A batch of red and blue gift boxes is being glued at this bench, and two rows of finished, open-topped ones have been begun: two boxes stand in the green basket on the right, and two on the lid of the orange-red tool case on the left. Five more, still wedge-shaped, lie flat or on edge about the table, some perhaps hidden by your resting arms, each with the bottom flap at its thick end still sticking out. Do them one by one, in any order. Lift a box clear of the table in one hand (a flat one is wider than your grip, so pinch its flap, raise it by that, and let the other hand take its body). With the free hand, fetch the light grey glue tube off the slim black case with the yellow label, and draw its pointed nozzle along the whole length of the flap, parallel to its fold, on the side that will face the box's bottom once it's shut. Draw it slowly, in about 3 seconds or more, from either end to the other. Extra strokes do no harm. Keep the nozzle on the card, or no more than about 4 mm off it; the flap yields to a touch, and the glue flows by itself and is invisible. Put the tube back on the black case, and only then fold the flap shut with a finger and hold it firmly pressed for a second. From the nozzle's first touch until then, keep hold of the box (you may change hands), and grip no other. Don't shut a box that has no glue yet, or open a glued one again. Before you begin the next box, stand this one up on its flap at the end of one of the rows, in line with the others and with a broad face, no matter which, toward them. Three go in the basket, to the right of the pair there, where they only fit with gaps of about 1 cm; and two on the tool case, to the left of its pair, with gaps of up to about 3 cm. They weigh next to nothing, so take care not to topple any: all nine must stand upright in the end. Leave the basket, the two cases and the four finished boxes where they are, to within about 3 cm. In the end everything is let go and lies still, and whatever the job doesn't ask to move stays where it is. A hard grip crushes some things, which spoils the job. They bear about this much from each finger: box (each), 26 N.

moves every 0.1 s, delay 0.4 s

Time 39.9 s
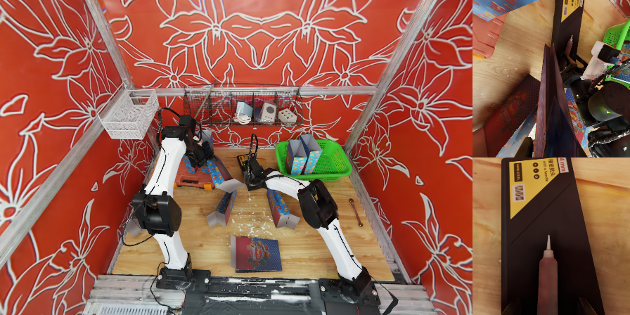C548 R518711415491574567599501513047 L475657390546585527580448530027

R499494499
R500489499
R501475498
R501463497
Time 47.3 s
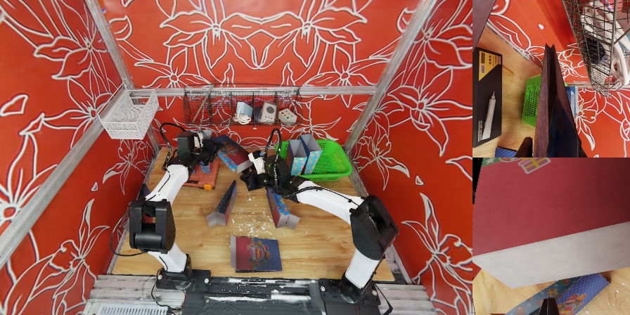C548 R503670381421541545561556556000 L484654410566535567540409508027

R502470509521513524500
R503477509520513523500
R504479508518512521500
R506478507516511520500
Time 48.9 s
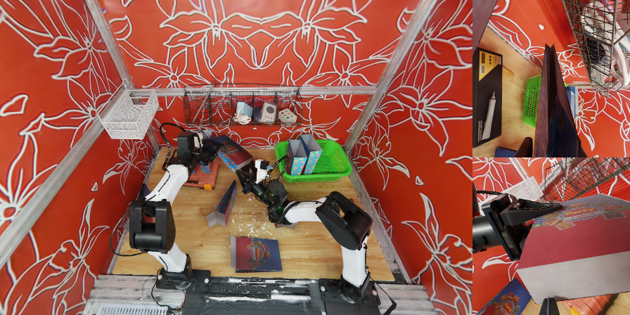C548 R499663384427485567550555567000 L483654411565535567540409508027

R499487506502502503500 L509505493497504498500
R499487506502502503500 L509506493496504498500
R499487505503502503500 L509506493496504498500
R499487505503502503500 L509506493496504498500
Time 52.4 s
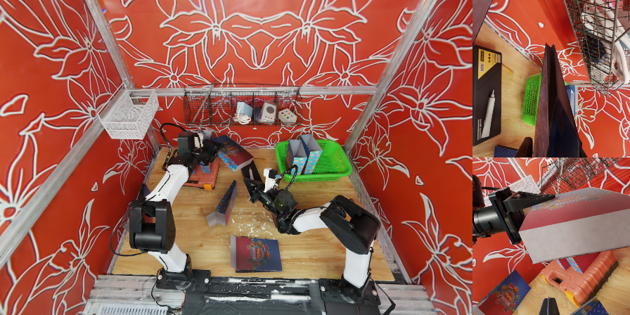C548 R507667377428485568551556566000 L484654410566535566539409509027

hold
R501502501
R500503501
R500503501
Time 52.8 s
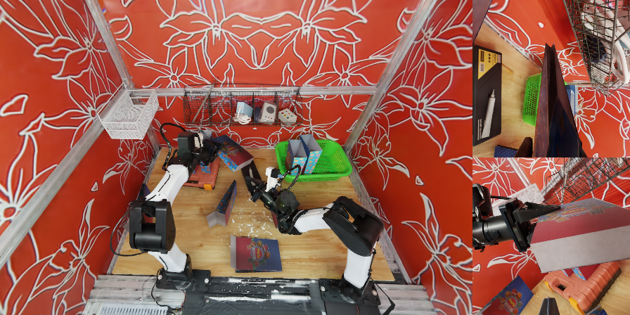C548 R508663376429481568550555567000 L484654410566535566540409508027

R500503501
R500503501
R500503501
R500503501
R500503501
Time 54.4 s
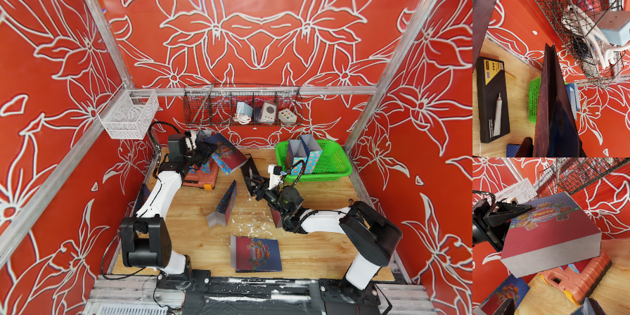C548 R512661376430492571555557561057 L477647402563532571548412496027

R512504502485499486500 L470509469509500514500
R513506502484499485500 L469510471510500515500
R514508501483498484500 L468513473511500516500
R513508500485498486500 L473516476509500513500
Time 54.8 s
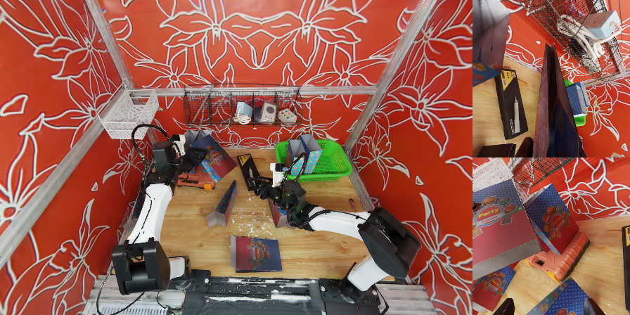C548 R518665377432515572565557549057 L465644391557530577560422486027

R516508500484498486500 L472517479510500514500
R517509499483497485500 L470517481511500515500
R515505499485497487500 L474516484510500513500
R515507500485497486500 L473516488512500515500
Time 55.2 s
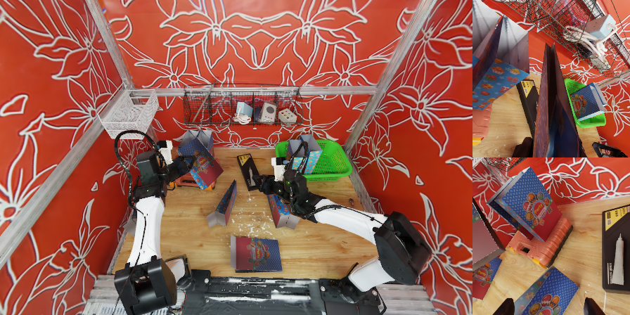C548 R521666379436532570573555541057 L455644384550528582571432480027

R516515499482497484500 L472515490514500517500
R514516499483497486500 L474514493513500515500
R515519499482497485500 L473516496513499515500
R516520498481496484500 L472517500515500516500
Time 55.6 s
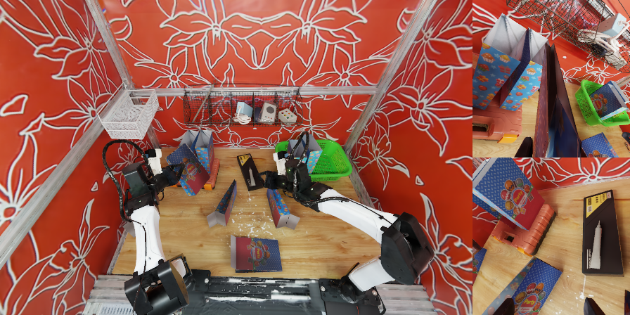C548 R527666381442549565580550533057 L443649379543526586580445476027

R514517498483496486500 L473519501513499514500
R515517497483496486500 L471522505513498515500
R516519495483496485500 L471519508514498517500
R514516496484496486500 L471518508514498517500
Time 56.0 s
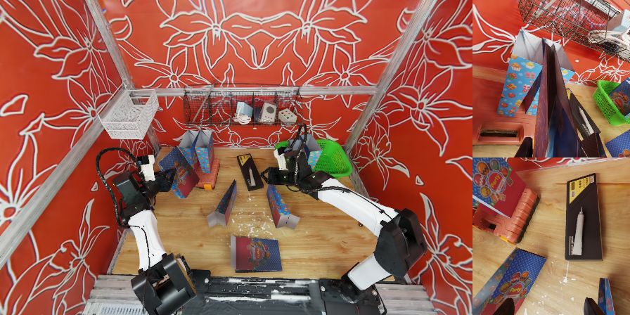C548 R531669383448564557585544528057 L434652378538522590587459473027

R515518495483496485500 L471520512513497517500
R515518493483496484500 L474517514513497516500
R514517492484496485500 L478515514512497515500
R513519489484497484500 L484511514510497512500
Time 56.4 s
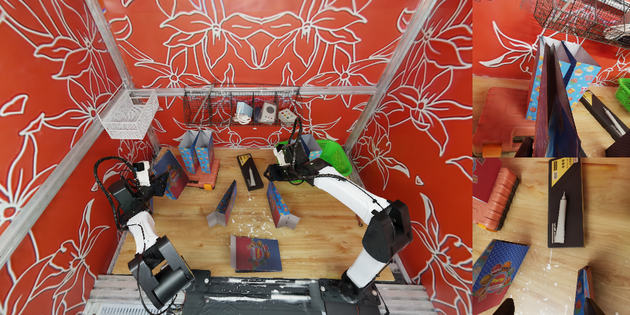C548 R535672386457577547590536524057 L424660380533517593592473473027

R513519487485497484500 L490505514508497510500
R511517488486497485500 L494503513506497507500
R510516488488498487500 L496504512504497505500
R509512489491498490500 L498502509503498503500
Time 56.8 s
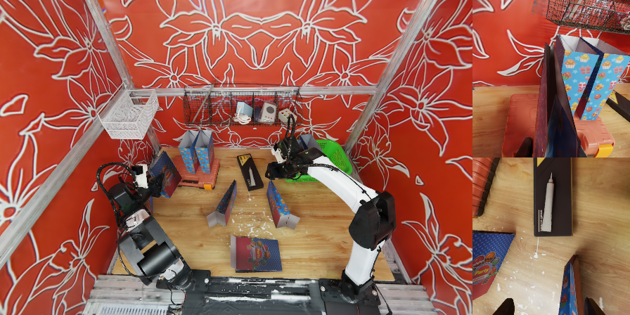C548 R538676386467588534594527523057 L416667386529511595595489472027

R506510488492498491500 L499501508502498502500
R503509488492498491500 L499500508502498501500
R500510489492497491500 L500500510
R500512487491497490500 L500501510
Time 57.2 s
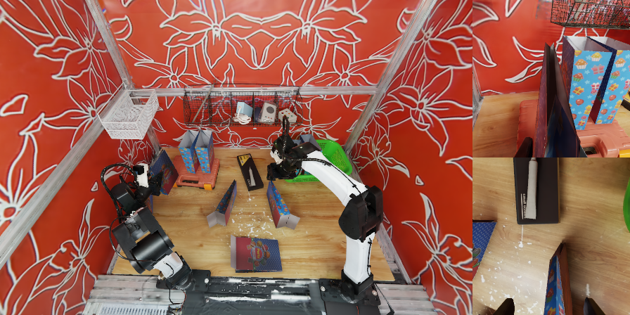C548 R540679386476593526596519522057 L414669389528508596596495473027

R502510488493498492500 L499500507
R502508489494498493500 L498500505
R502506490495499494500 L498500503
R501505492495499495500 L499501503
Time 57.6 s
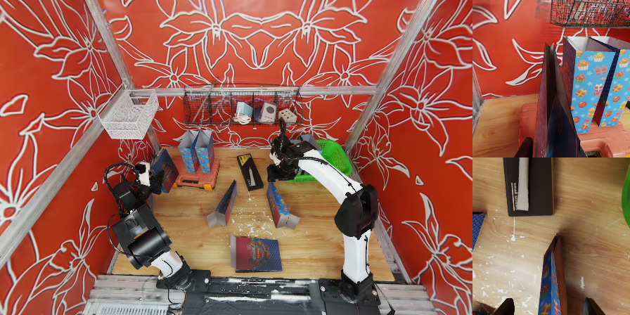C548 R540681384482596521597513522057 L415669392528507596596498472027

R501504493496499496500 L499502502
R501504493496499497500 L499502502
R501503493496499497500 L499502502
R501503494496499498500 L499502501
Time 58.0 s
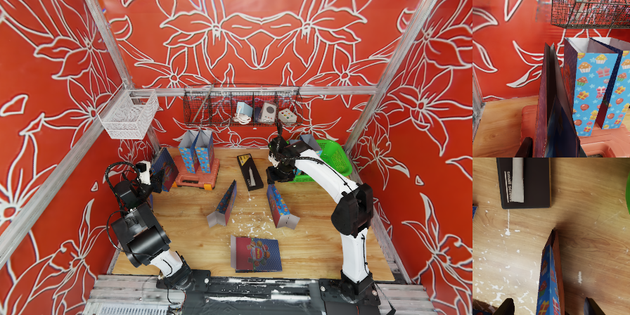C548 R541682383486597518597510523057 L414668392527507596596499473027

R501503495497499498500
R501503496
R500501497
L501502500
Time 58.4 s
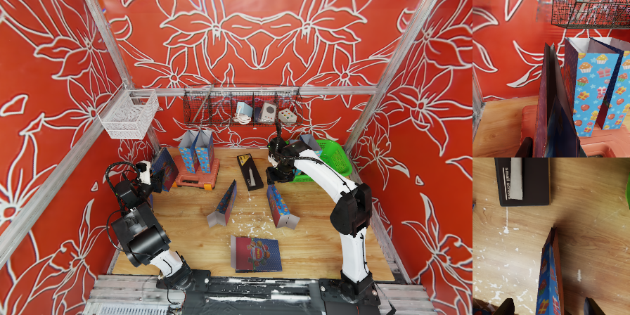C548 R541683382487598517597509523057 L414669393527507596596498473027

L501502500
L501502499
L500502499
L501502499
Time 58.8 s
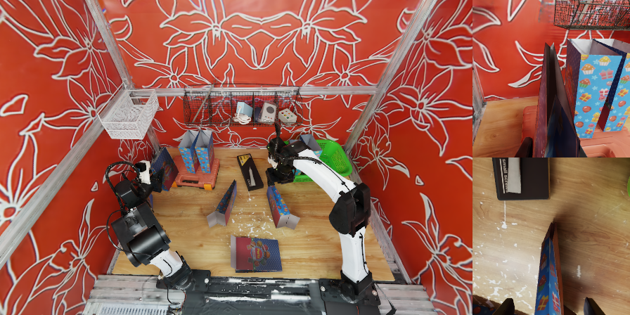C548 R541683381488598515597508523057 L414668393526507596597497475027

L501502499
L500502499
L502502504
L503502509
L506502519
L506499527
L505494532502498502500
L503490534503497502500
L502490533503497502500
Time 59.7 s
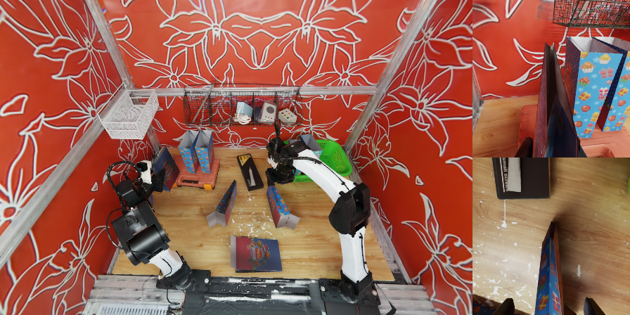C548 R541683381488598514597508523057 L415670394526508596596496474027

L501491534503497501500
L501492534503497501500
L502492534503497501500
L502491533503497501500
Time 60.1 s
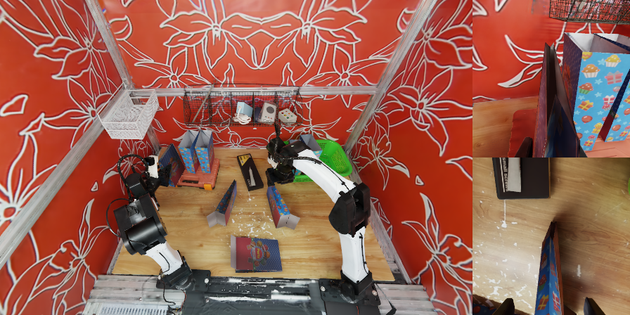C548 R541683381488598514597508523057 L420672405528509596596495473027

L502490532503497501500
L500491523502497501500
L500492520502497501500
L500494518502497501500
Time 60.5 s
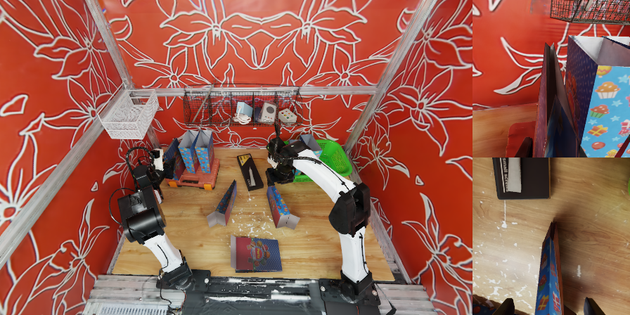C548 R541683381488598515597508523057 L422673414527509596596495473027

L500495516
L501496515
L501495514
L501494514
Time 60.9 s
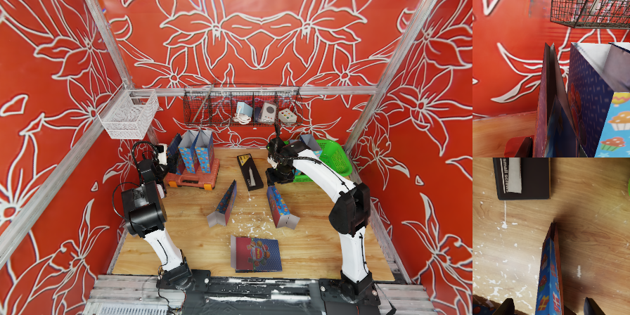C548 R541683381488598515597508523057 L424672421526508596596497474027

L502495512
L501497511
L500496509
L500497508
